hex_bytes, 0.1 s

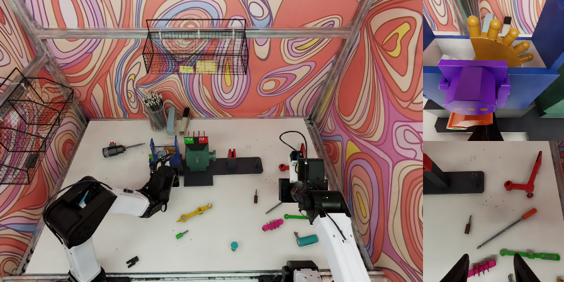R 250 696 388, 0 79 62, 100 0 0, 50. L -176 811 540, -2 41 91, 100 -1 3, 0. Camera 880, 0 77 64, 100 0 0

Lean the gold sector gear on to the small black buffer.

80080080080080080074A8098057FE800800800FFF
